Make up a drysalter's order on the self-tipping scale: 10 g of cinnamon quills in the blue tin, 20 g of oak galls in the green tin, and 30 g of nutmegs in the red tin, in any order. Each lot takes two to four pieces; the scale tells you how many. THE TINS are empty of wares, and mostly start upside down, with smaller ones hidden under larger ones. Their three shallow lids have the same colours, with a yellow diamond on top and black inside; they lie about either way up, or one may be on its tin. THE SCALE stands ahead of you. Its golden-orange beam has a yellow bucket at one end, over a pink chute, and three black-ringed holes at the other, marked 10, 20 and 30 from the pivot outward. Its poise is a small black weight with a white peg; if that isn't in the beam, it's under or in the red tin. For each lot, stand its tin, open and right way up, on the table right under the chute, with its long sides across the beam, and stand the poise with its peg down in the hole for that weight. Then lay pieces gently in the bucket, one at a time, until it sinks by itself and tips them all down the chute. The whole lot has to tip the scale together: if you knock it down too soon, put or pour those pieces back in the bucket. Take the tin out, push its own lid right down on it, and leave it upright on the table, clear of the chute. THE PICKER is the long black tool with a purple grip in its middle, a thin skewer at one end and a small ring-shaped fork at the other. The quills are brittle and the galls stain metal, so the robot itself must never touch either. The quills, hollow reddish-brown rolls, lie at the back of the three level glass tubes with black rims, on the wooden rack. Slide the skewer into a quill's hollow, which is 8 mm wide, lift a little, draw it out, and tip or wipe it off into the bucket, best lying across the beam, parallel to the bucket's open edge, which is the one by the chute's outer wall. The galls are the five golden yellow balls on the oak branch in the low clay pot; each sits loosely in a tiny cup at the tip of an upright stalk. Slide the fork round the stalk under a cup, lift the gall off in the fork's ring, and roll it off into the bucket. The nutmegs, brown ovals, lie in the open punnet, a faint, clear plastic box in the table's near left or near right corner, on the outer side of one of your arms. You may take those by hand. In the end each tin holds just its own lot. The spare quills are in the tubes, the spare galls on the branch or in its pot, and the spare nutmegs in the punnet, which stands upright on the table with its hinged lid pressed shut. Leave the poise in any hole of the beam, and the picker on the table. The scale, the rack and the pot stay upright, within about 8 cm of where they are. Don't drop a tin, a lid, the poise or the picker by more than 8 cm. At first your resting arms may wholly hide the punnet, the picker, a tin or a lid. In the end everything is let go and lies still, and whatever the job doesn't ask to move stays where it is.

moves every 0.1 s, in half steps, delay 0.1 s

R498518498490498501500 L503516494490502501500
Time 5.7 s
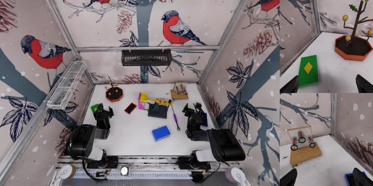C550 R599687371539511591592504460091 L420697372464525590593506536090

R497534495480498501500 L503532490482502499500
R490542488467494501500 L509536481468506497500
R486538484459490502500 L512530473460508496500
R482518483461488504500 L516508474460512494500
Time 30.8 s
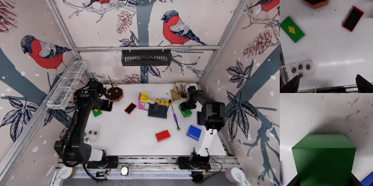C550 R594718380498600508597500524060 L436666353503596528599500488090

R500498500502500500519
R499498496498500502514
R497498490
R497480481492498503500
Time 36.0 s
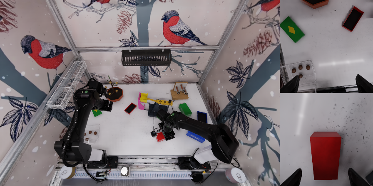C550 R539712324491600498468499595075 L436666353503596528599500488090

R489554504500500500500
R491530507
R493518505500500500500
R493512503
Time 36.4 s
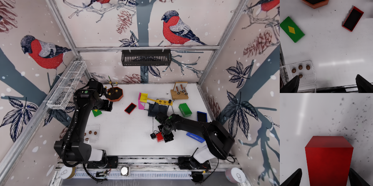C550 R539718323492600497467500594075 L436666353503596528599500488090

R493510503
R493510503
R493510505
R493510505
R495508503
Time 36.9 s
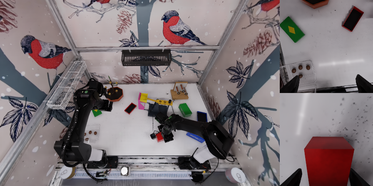C550 R539719323493600497467501594075 L436666353503596528599500488090

R495502503
R497500504
hold
hold
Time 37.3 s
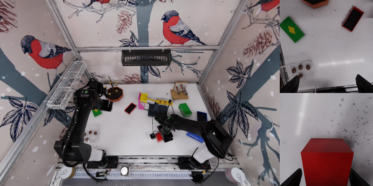C550 R538719324492600497467500594075 L436666353503596528599500488090

hold
hold
R500500500500502500469
R500498500500500500469
R500498500500500500484
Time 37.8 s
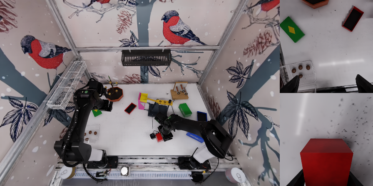C550 R538719324492600497467500594051 L436666353503596528599500488090

R500498500500500500493
R500498500500500500493
R500498500500500500493
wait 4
R507496493498500498490 L504500499498500498486
R512494488495500495490 L507500497499498496486
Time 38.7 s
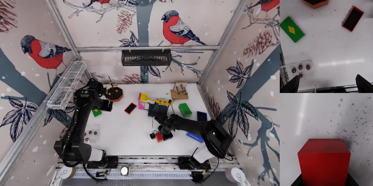C550 R538719324492600497467500594052 L436666353503596528599500488084

R517470482493500493490 L518502490494494489492
R522444477491500491490 L528504486490492482500
R507416491498502498490 L545506480484486471500
R493398505505504505490 L558508478479482463500
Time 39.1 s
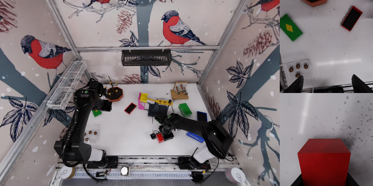C550 R539714322495600494468504595052 L438666351507597525600494492076

R468406526519512521490 L574508477474478454500
R446418539529518535490 L587504474471474447500
R429430544541526549490 L595502473470474445500
R409432555552530562490 L599500474468472443500
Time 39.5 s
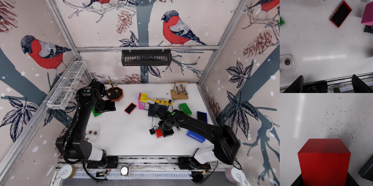C550 R533701326482598507474489596051 L448668349525595516596473505076

R402430558560532571490 L599502474464472440500
R404428563564536576490 L597506472462474440500
R406420563565536578490 L597508474460474440500
R406410565565538582490 L599504476462474440500
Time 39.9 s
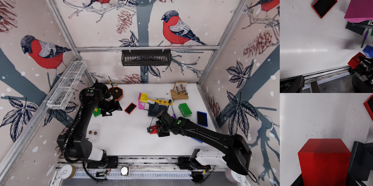C550 R522696329457584533493460592051 L460669345548588506585452523076

R412404564563536580490 L598500480462476440500
R420398561559536579490 L596496482464476442500
R429394556555534577490 L588492481468478445500
R438390550553534577490 L580488479469480449500
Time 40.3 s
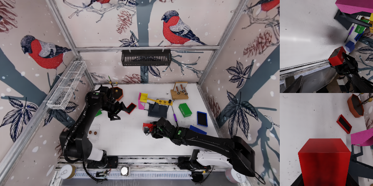C550 R511692333442560555516442580051 L473672342567574498567440543076

R445398543550532572490 L568484478474484456500
R454404538544530569490 L559484480478488460500
R463418533540526560490 L547486481483492467500
R470428528535522554490 L537490481486496474500
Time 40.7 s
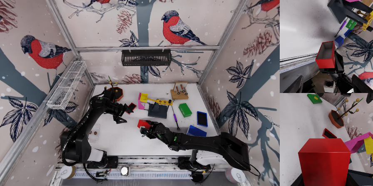C550 R503689335437537568535435568051 L481673340579561495553436555076

R479448519525516538490 L525490481490498482500
R488466510516512527490 L517492482494502487500
R497462510511510522490 L511492483497502492500
R501462510509508520490 L510492485497502492500
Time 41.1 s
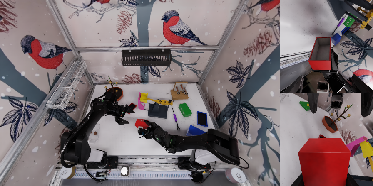C550 R500689336437529572541434563051 L482673339581558495550435558076

R504462511510508518490 L508492485497502493500
R504462511510508518490 L508490485497502493500
R504464511508508517490 L508490487497504493500
R504464511508508517490 L508490487499504494500
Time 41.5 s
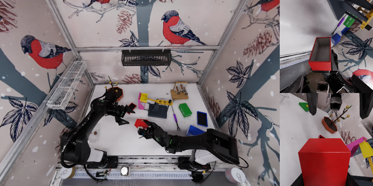C550 R500689336437528572542434562051 L483673338582557495549435558076

R503466510508508515490 L508492487499502494500
R501470508506506513490 L503494490
R499476504504504511490 L503496494
R500486502503500507490
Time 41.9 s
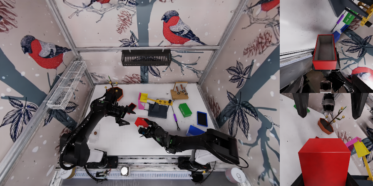C550 R500686337438523575547434559051 L484672337583555494548434558076

R498492500
hold
hold
hold
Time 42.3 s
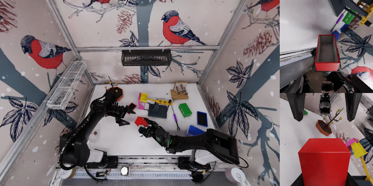C550 R500685337438521576549435558051 L484672337583555494548434558076

hold
L503502508
L506502513502496500500
L522510513
L537518509504496499500
L538524504502498500500
L532522505
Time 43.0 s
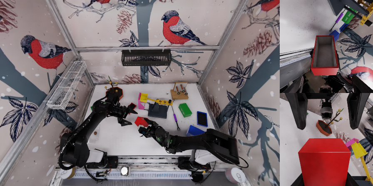C550 R500685337438521575548435558051 L489674336584554492547434559076

L527514510506496503500
L525516512508496503500
L523518509506496503500
L521522507505496505500
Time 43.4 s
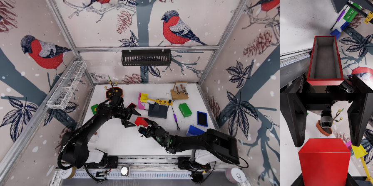C550 R500684337437521575548435558051 L494677335584553491548434558076

L514518504503496505500
L508514503503498505500
L501508506505498505500
L499506508505498505500
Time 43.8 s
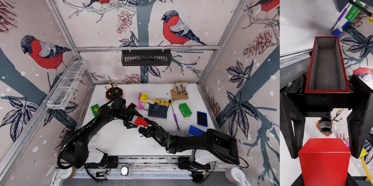C550 R500685337438521575548434558051 L496678334584553491548434558076

L497506508505498505500
L497506510505496505500
L497506510505496505500
L497506510505496505500
L497506506
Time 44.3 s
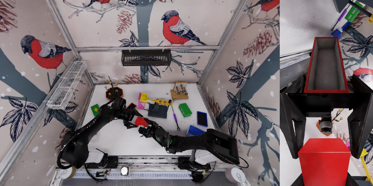C550 R500685337438521575548434558051 L496679335584554492548434558076

L497504504
hold
hold
hold
